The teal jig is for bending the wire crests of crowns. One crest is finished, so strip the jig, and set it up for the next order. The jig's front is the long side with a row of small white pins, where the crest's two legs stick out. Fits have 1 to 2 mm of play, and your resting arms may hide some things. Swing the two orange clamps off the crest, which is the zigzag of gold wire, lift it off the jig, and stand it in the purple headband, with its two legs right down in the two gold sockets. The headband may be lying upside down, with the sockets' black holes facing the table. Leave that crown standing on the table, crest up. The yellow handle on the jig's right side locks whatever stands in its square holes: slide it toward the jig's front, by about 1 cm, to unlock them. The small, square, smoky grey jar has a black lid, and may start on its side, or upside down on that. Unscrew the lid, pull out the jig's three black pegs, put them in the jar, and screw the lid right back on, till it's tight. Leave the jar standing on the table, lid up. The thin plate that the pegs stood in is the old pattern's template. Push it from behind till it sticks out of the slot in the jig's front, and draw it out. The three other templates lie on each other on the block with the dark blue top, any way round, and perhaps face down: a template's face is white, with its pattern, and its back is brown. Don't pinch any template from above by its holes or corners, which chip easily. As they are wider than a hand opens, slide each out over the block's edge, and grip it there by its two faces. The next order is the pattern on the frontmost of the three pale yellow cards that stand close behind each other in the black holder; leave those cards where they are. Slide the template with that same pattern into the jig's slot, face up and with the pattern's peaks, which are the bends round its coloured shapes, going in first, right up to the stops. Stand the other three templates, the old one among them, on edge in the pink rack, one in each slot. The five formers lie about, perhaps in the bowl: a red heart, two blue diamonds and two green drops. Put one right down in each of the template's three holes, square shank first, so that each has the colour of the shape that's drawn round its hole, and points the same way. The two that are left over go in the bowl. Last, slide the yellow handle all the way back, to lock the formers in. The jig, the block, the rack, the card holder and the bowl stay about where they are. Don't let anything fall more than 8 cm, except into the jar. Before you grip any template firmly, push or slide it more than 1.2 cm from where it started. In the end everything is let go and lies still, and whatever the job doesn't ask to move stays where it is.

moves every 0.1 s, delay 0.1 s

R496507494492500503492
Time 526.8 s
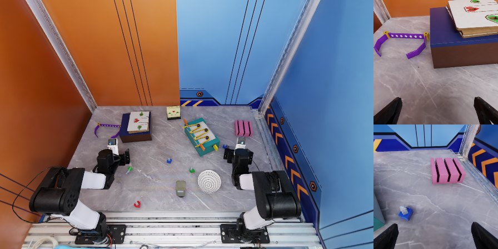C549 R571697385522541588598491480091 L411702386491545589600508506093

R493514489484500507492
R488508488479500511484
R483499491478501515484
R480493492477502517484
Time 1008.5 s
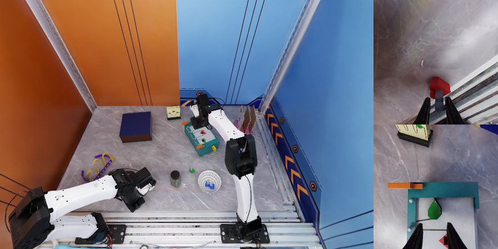C549 R516686418478588543589499546030 L445708316495600501566504425019

L503502501
L502501501
hold
hold
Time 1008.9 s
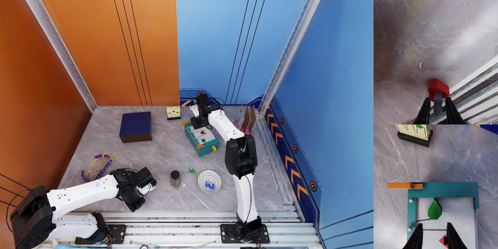C549 R516686418478588543589499546030 L445709316495600500566503425019

L501499500500500500492
L500499500500500500492
L500500500500499500489
L500500500500499500491
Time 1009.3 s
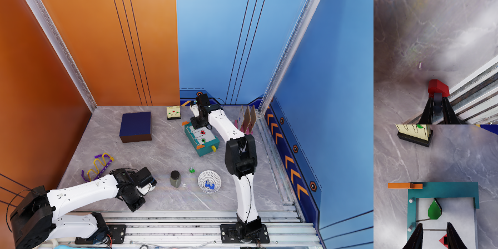C549 R516686418478588543589499546030 L445709316496600500566503425010

L500500500500499500492
L500499500500500500495
L500499500500500500495
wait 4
R497495496498501508524 L494488494497500503491
R494490492496502516524 L486476488494500506491
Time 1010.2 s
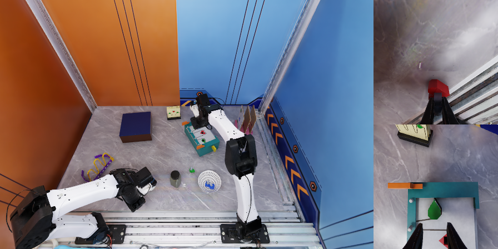C549 R515686418476587542589502546047 L445707315494600499566503425009

R494490492496502516513 L486476488494500506491
R498483491497503517500 L498472494497502500491
R498475492498504519500 L509469500500505494491
R498473490498504519500 L517467505501506490491
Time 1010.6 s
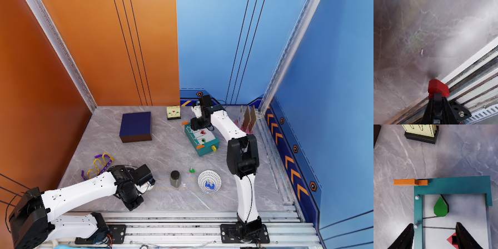C549 R515686415464585538589518542053 L445699315495600497565501424009

R500471490497504521500 L524470513502506485491
R501472489496504523500 L526476519501505482491
R501476489496504520500 L523482518500504483491
R501475488496504521500 L527483522500504481491
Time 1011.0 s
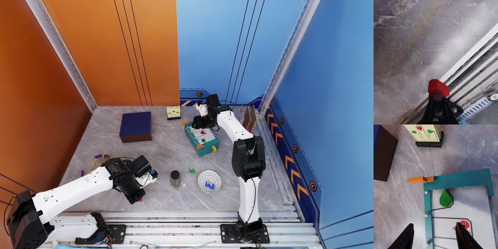C549 R516681413452580536586535537053 L451692320509600498564493423009

R499473487496504522500 L531483527500505479491
R499474488497503520500 L529485526501504480491
R501472490497504521500 L532483529502505478491
R501472490497504522500 L535480530502505476491
